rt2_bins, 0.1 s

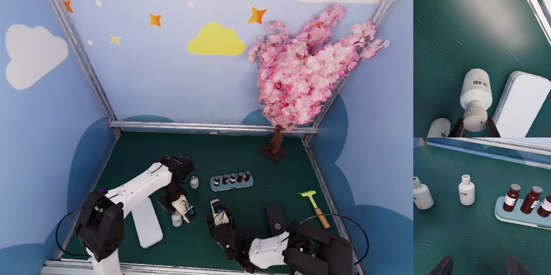R 257 -37 88, 89 29 -35, 33 -94 6, 54. L 249 123 110, -20 3 -98, -71 68 16, 22. Camera -56 -1 860, 68 0 -73, -1 -100 0

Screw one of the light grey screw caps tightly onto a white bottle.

0 133 123 125 119 133 127 104 117 135 123 129 124 129 255
